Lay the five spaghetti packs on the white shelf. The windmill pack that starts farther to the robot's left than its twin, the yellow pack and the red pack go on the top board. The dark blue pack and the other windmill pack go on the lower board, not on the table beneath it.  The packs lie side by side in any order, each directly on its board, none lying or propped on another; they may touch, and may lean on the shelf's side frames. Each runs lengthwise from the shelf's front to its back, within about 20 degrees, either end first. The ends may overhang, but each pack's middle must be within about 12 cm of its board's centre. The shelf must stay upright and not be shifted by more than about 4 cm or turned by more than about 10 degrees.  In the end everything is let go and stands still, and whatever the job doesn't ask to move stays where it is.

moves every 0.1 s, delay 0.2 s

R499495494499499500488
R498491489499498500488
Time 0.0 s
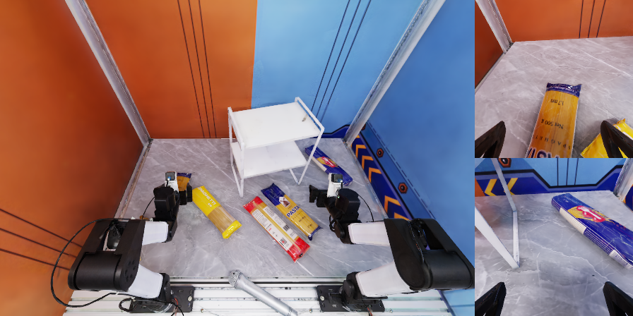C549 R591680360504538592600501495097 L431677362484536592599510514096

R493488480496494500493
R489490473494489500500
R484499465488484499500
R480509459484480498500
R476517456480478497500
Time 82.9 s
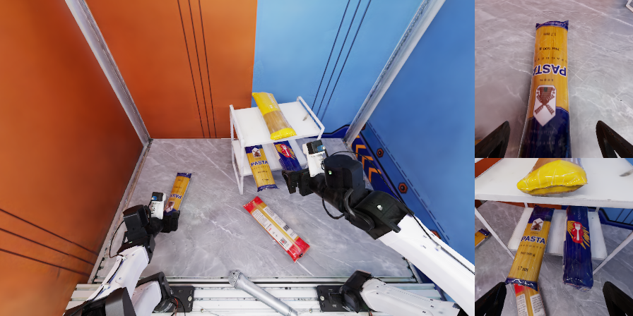C549 R547625341472546584595499532097 L427685336507561579600500491087

R496539471492490497500
R497540470492490497500
R498540470492490497500 L500502501501500500500
R498540470492490496500 L499504503503500500500
R498540471492490496500 L499506503504500500500
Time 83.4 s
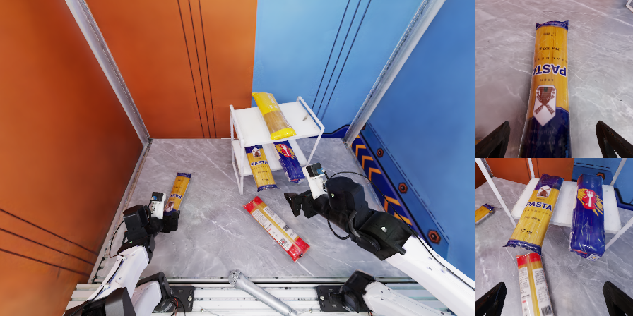C549 R549639330467553578592499540097 L427684336507561579600500491087

R498541471492490496500 L498509504505501499500
R500542471492491496500 L498507505507501499500
R500541471492491496500 L499505507508502499500
R500541471492491496500 L501504509509503500500
R500541472492490495500 L501502510509503500500
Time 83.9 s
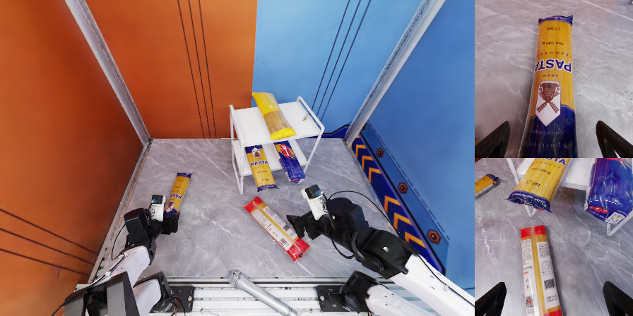C549 R551654319463561570588498548097 L426689336506559580600500493087

R501542472492490495500 L501502510509503500500
R501543472492490495500 L501501509509503500500
R501540473493491496500 L501501509508503500500
R500536475493492496500 L501500508507502500500
R500526481495493497500 L501497507506502500500
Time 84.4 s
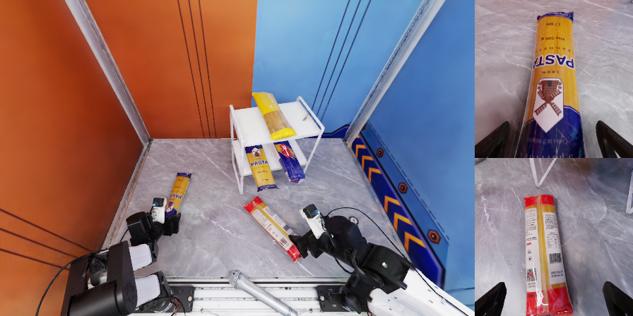C549 R554669309460567562583498556097 L426694337507556583600500491087

R499524485495495497500 L502498506505502500500
R499521489495496498500 L503500504504502499500
R498520490496496498500 L503503502503502499500
R498517492497496499500 L504503501502501498500
R496513493497496500500 L503501502
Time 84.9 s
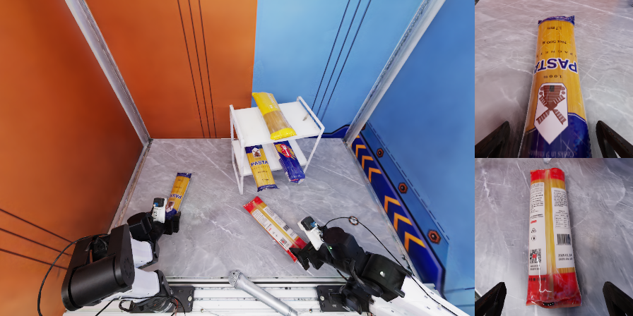C549 R555678304459571557580498560097 L425695339507552585600501491087

R495509494498497500500 L503501502
R494507496499497500500 L504503501
R494508498499497501500 L504505501
R495510499 L504506501
R495508500 L504505501
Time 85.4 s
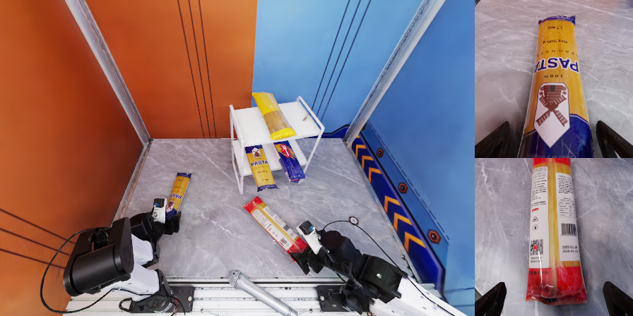C549 R555682302459573555578498562097 L425696340507551586600501491087

R494504500 L504503501
R494501500 L504501500
R495501499 L504501500
R496502499 L504501500
R496503499 L504501500
